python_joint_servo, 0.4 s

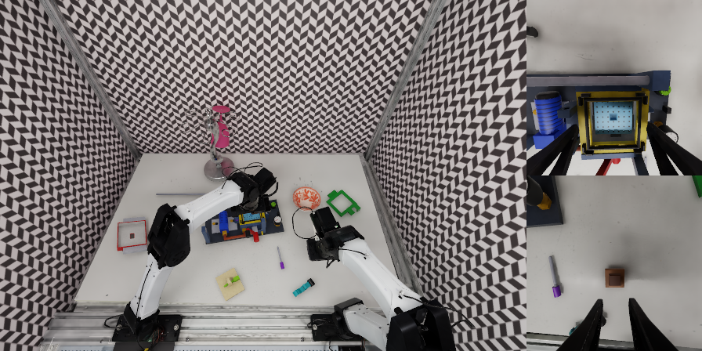R joints 18 65 41 -51 3 13, 212 -243 75, 26 3 -96, 9 -100 -1, 36. L joints -44 129 115 -64 -14 -53, 376 -7 82, 30 4 -95, 17 -98 2, 89. Camera -107 -60 880, 63 0 -77, 0 -100 -1
right.servo_j([0.316, 1.127, 0.716, -0.885, 0.047, 0.220])
right.gripper.move(0.036)
left.servo_j([-0.776, 2.249, 2.008, -1.125, -0.246, -0.927])
left.gripper.move(0.089)

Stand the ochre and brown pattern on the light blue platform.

right.gripper.move(0.037)
left.servo_j([-0.777, 2.256, 2.095, -1.212, -0.245, -0.929])
left.gripper.move(0.090)
